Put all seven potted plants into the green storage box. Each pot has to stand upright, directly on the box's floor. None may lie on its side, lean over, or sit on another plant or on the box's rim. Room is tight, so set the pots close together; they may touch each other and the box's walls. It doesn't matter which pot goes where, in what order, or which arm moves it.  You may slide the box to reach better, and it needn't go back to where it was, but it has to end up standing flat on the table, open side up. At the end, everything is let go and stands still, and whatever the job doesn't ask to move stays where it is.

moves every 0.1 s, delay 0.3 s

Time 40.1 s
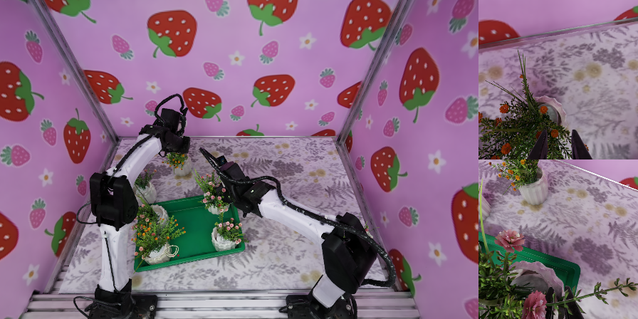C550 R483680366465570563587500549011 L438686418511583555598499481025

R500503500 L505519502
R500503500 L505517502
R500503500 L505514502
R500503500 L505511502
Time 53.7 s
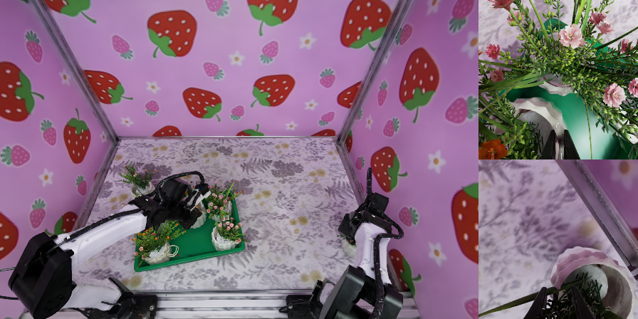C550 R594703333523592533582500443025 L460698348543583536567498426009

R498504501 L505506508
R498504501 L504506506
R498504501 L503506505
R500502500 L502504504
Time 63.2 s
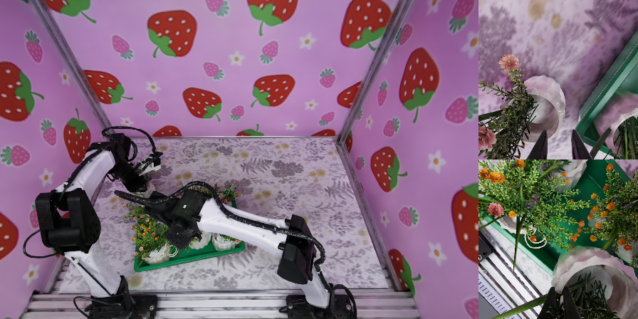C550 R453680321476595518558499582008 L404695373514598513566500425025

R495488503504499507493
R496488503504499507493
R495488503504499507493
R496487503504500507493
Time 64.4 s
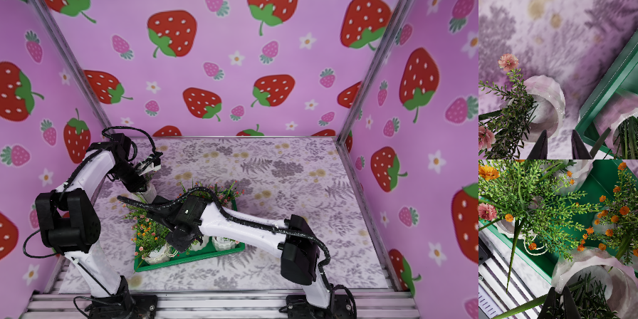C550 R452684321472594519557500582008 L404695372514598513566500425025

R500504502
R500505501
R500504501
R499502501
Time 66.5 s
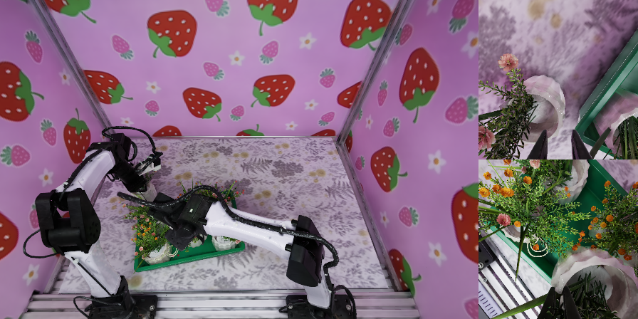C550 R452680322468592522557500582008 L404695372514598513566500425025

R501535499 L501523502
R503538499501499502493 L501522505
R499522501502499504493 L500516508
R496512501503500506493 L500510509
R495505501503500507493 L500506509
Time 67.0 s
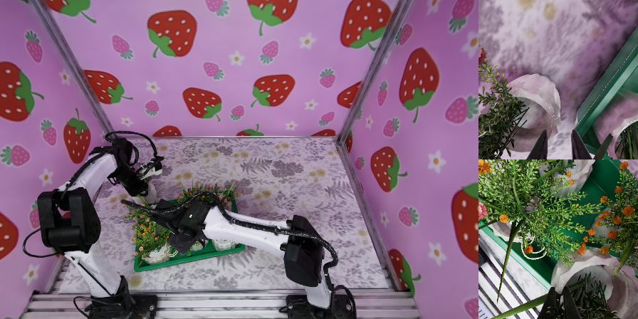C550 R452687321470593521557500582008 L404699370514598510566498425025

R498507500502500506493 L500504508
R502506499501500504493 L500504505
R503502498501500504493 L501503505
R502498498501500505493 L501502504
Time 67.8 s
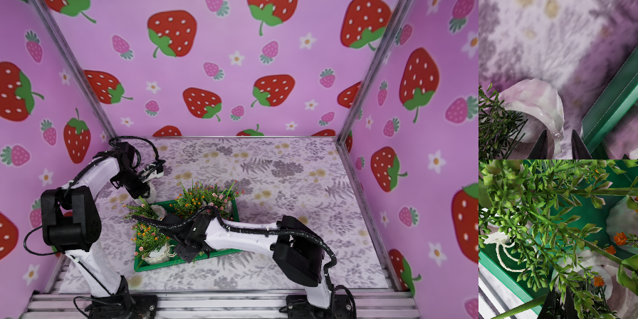C550 R453703321469593522556499583008 L404704372514598512566499425025

R504500497 L501501502
R504500497
R504500498
R504500498
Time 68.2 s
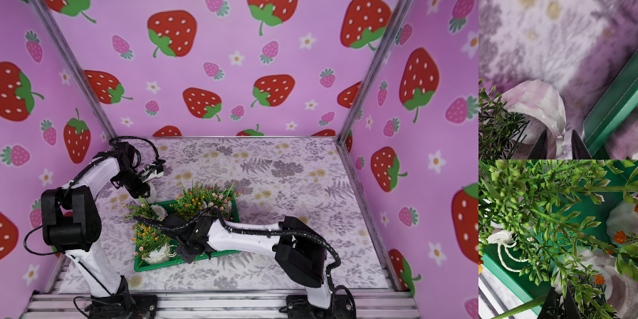C550 R453703321467592523556500583008 L404705372514598513566500425025

R504500498
R505500498
R504501498
R504501498
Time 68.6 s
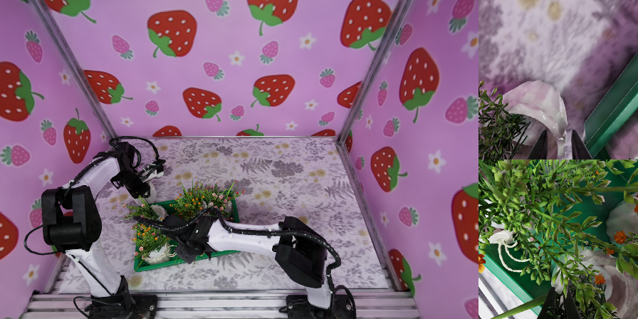C550 R453703321466591523556500583008 L404705372514598513566500425025

R504501498
R503501498
R503501498
R503501498
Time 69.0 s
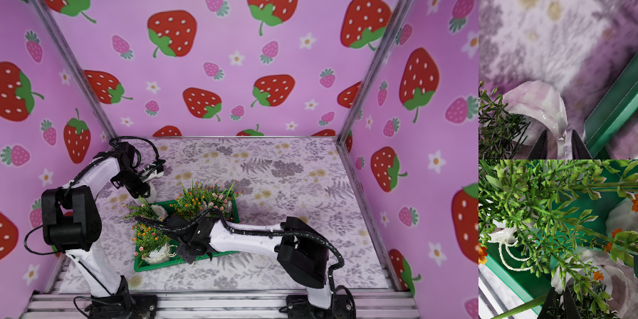C550 R453703320465591523556500583008 L404705372514598513566500425025

R503501498
R503501498
R503501498
R503501498
R503501498
R502501499
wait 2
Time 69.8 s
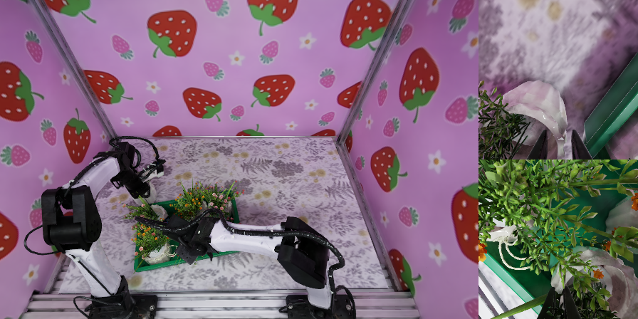C550 R454703320465591523556500583008 L404705372514598513566500425025

hold
hold
R500500500500501500514 L500500500499500500475
R500501500500500500514 L500500500499500500475
R500501500500500500512 L500499500499500500491
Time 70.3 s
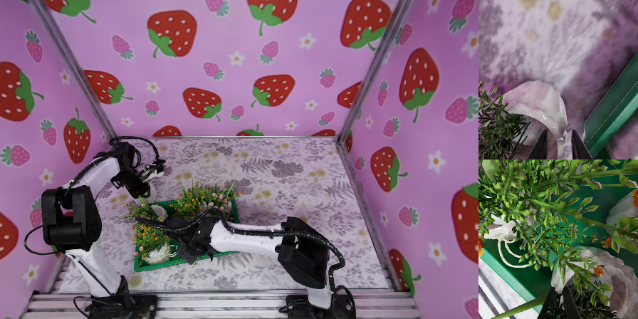C550 R454703320466591523556500583008 L404705372514598513566500425025

L499500500499500500493
R497498501 L499500501500500500493
R497498501 L500499501500500500493
R497483501 L500492501
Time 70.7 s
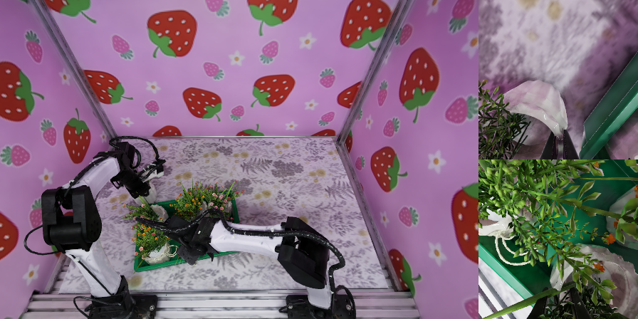C550 R455704320467592522556500583021 L404705372514598513566500425008

R497468501 L500485501
R497465501500501502500 L499483501
R500448502501503503500 L500464501503501500493
R507439502501506502500 L500447504506502500493
R524439507502508501507 L501429504509504500493
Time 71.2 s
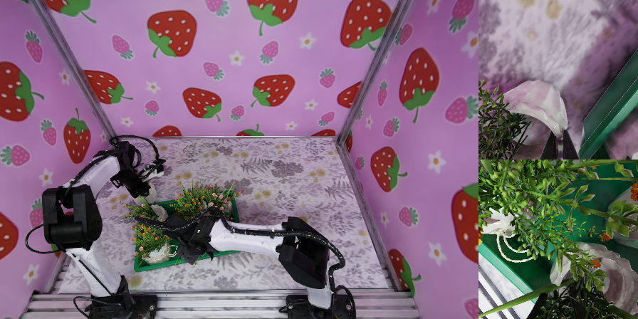C550 R455701320468592522556500583021 L404704372514598510566498425008

R540443512502510501507 L503419500511505500493
R553461514502511499516 L509424490510507500493
R554475517502512498512 L513429482510507500493
R552487518502511497506 L516435477509508499493
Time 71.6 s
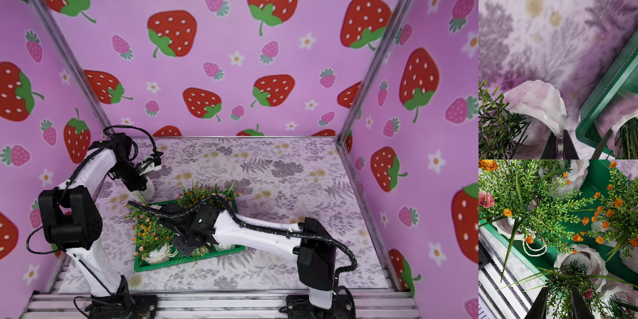C550 R456683320464590524559502581026 L404693373514598511566499425008

R549495516501510496512 L523443474509508499493
R547495517501510497512 L527448472509508498493
R546492517502510498507 L529452469509508498493
R546492516503509499513 L531457467509508497493
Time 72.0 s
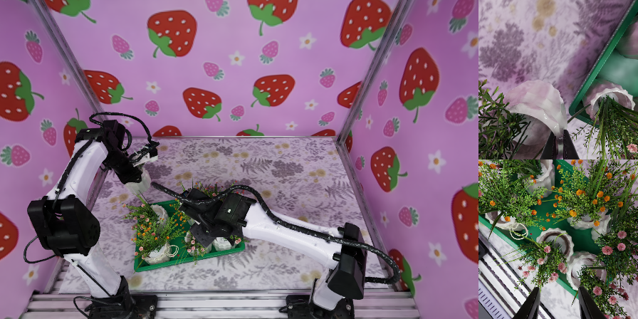C550 R471673324465589529566502575042 L406677370514598514562502422008

R546492516503509499512 L531461467508507497493
R547493516503509499506 L532465466508506496493
R546494516503508499513 L533472463505505496493
R546495515502508498513 L532478462503504496493
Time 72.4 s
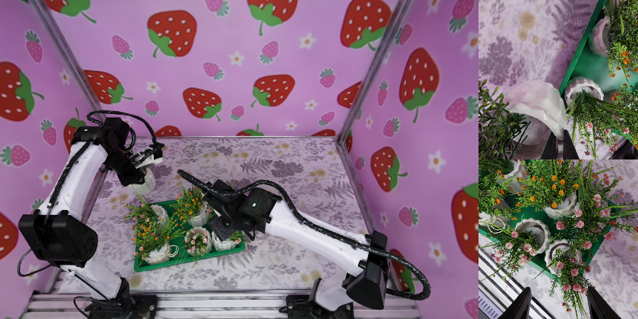C550 R485669328468588534574502567060 L415668361516598515555504417008

R545496514502507498507 L532481462502504497493
R543496513501507499512 L531486462501504497493
R544497512501506499512 L531489462501503498493
R543497511501505499506 L529492462501502499493
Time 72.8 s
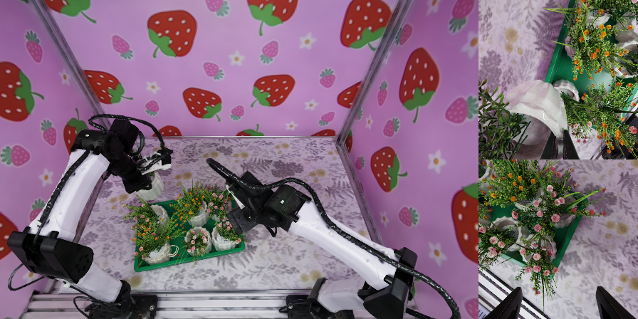C550 R500666333471587540581501559075 L425661351518597515549504413008

R542497511501504499505 L525501466501502499493
R541497511500504499505 L521509471501501500493
R541497511500504499500 L518516475502500500493
R541498511500503499500 L514520486504500499493
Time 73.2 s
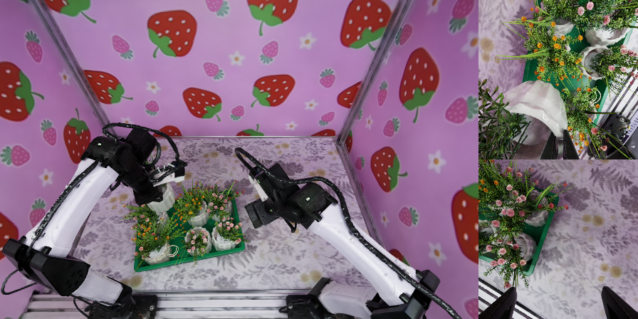C550 R515664337474586545587500550087 L437661340519598509542500409008

R540498510500502499500 L510523495505500498493
R539498510500501500500 L505524502506500497493
R524499506 L505513506508500497493
R520498505500497500500 L504508508509500496493
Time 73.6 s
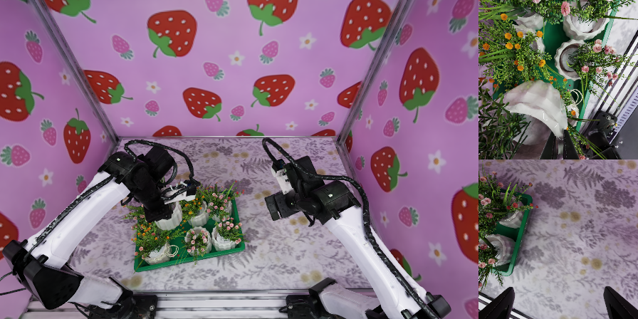C550 R530662341479585549591499541091 L442670330515599501538495408008

R518497505500496500500 L504502508510500495493
R521496507501498500500 L503504506509500496493
R519494508 L503503504508500496493
R512494507501497501500 L503500505508500496493
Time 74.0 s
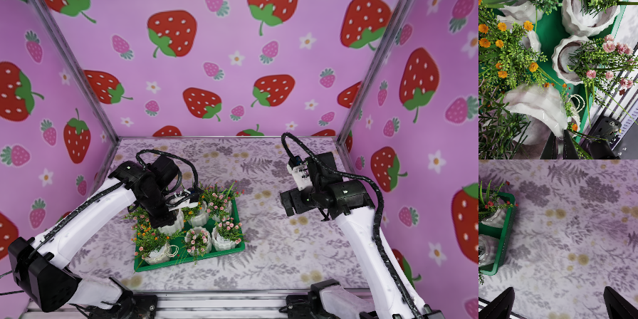C550 R540662344481585549593500537091 L442678330514599500539494408008

R509493507501497501500 L503495504508500496493
R508494507501497501500 L503492504507500496493
R507495507 L502491503507500496493
R507495507 L502491502507500497493
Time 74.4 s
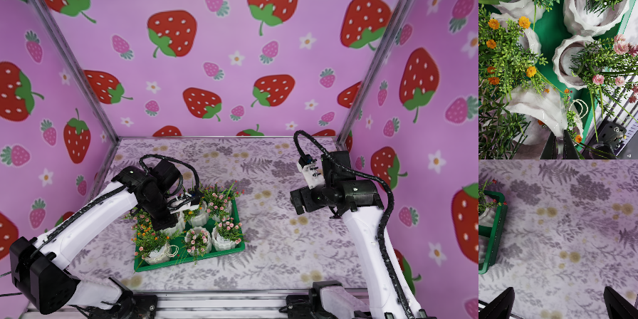C550 R547661345482585549593499536091 L443682330514599501539495408008

R507495507 L501491502507500497493
R507495507 L501491502506500497493
R505495506 L501492502506500497493
R503496506 L501495502504500498493
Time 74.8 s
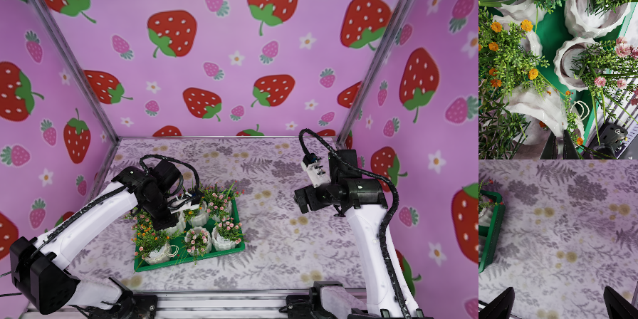C550 R550661345481585550593500536091 L443682330515599502539496408008

R501496505 L501499502
R500496505
R500496505
R500496505
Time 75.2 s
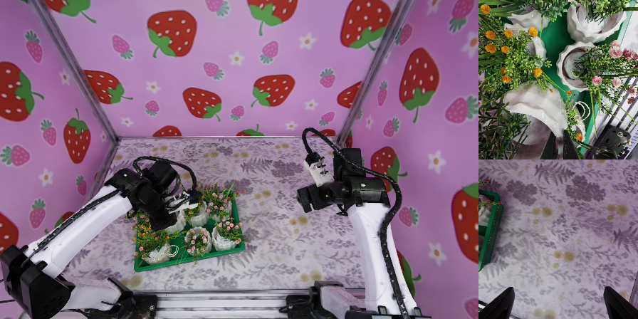C550 R551661346481585549593500537091 L443679331518598507539500408008

R500497504
R500499502
hold
hold
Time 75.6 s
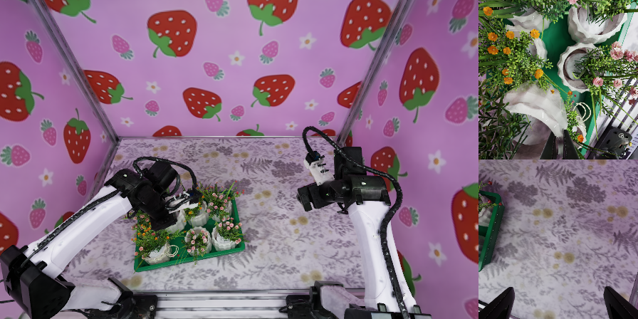C550 R551660347480585549593500538091 L443679331518598508539500408008

hold
L500511499
L500522499
L500533499499500499493
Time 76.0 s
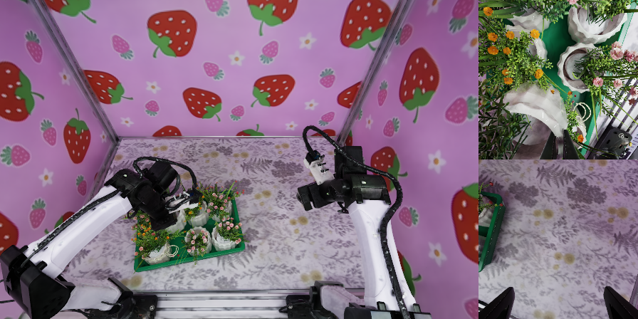C550 R551660347479584549592500538091 L443679331518598508539500408008

L501533502
L503524505502500497493
L504519506503500496493
L505515507503500496493
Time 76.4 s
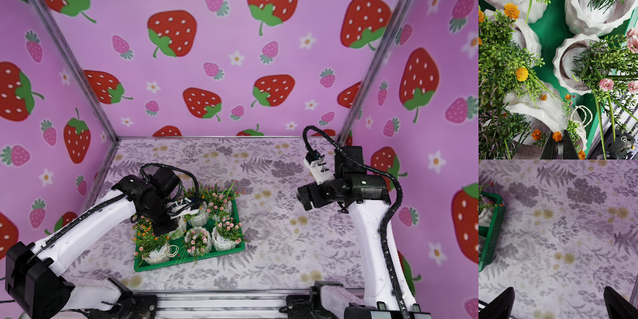C550 R551660347479584549592500538091 L442688329516599504539498408008

L504515506503501497493
L504513505502501497493
L504507504502501497493
L503506504
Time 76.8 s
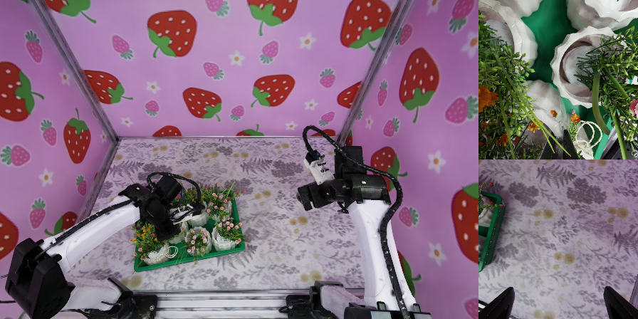C550 R551660347479584549592500538091 L442696329516599505539498408008

L503506503
L502508502
L501508501
L501508501
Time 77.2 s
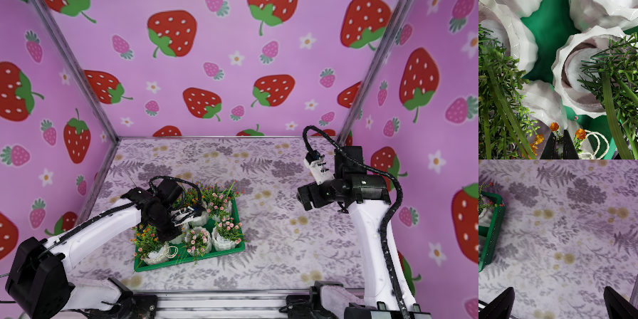C550 R551660347479584549592500538091 L443699330517598506539499408008

L502508502
L502506502
L502503502
L502502502
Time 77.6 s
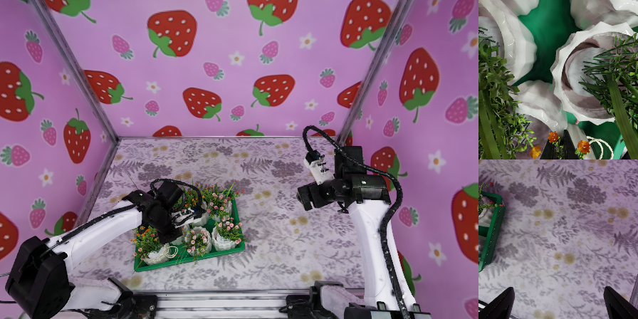C550 R551660347479584549592500538091 L443702330518598507539500408008

L501502501
L501502500
L501502500
hold
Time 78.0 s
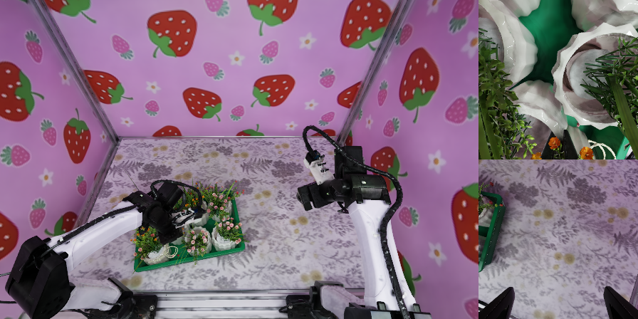C550 R551660347479584549592500538091 L443703330518598508539500408008

hold
hold
hold
hold
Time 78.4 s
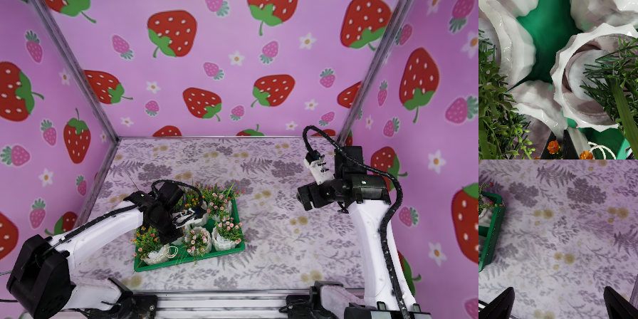C550 R551660347479584549592500538091 L443703330518598507538499408008

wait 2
L499500500500499500514
L500500500500499500514
L499500500500499500512
L499500499
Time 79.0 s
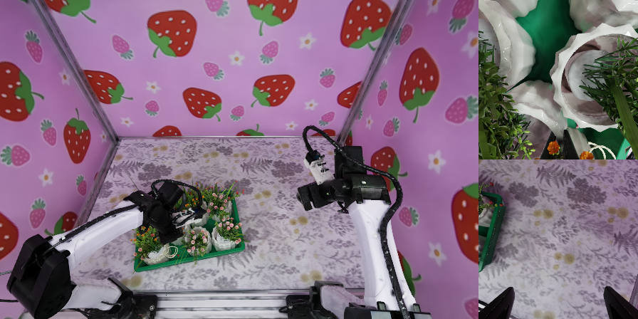C550 R551660347479584549592500538091 L443703330519598506538499408009

L499500498
L499500498
L499482498
L499463498500498500500
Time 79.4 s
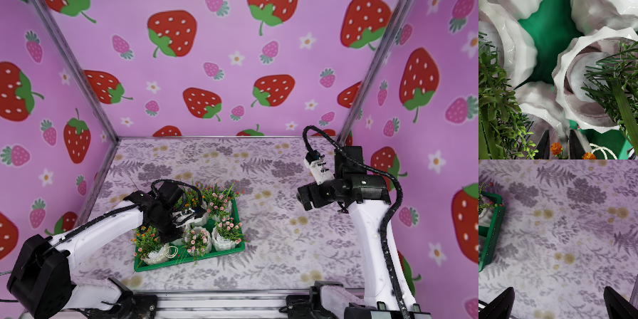C550 R551660347479584549592500538091 L444703331519598507538499408021

L499441500503492498507
L499429499505485495507
L495430494505480494522
L492436492504477494518
L487444495503475495527
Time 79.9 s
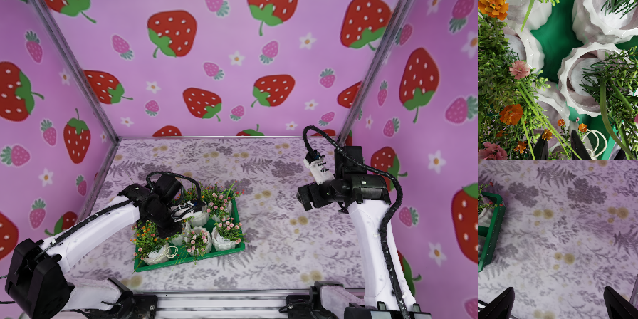C550 R551660347479584549592500538091 L445692332521597510541501409026

L483448498504474495518
L474454505505473494527
L466458509506473494518
L458471515506474494520
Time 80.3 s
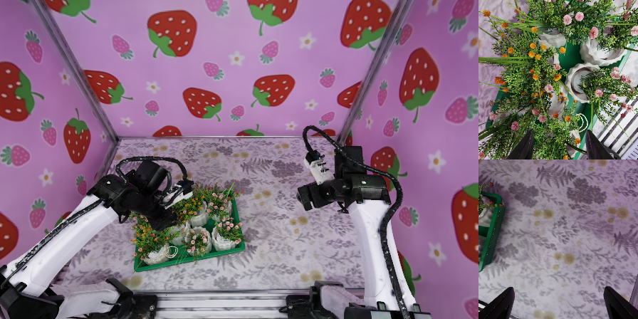C550 R551660347479584549592500538091 L444671333527594523559503420058

L457482517506477495512
L464491515505483496507
L469496514505487496500
L475500514506491496500
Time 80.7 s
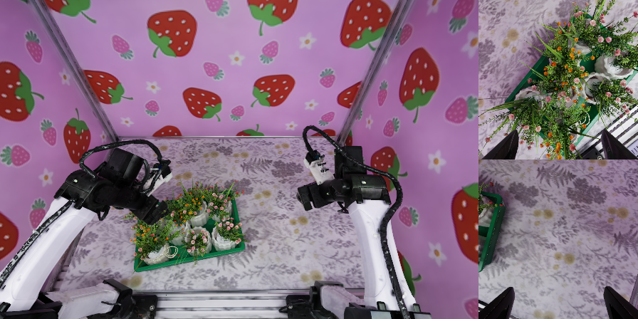C550 R551660347479584549592500538091 L433659337525590536579503439087

L478502514506493496500
L483501513506496497500
L489498512506498497500
L492498511505500498500
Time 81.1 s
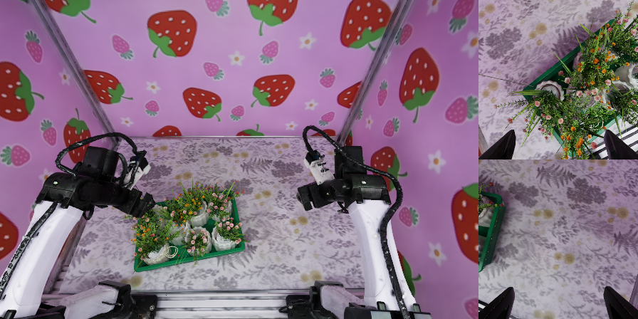C550 R551660347479584549592500538091 L421658340520588543589501455091

L494499509505501499500
L494500508504502499500
L494501508503502500500
L494500508503501500500
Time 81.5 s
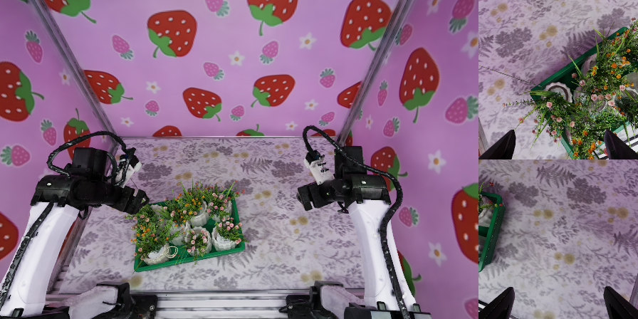C550 R551660347479584549592500538091 L416659343520586546592500460091

L494501508503501500500
L495502508
L497503507
L500503506
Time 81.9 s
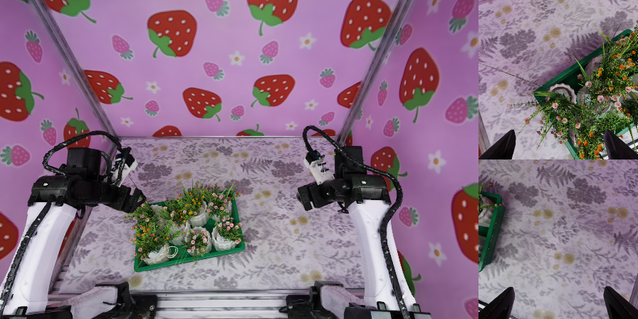C550 R551660347479584549592500538091 L414659344520585548592500461091

L501502505
L501502505
L501502505
L501502504
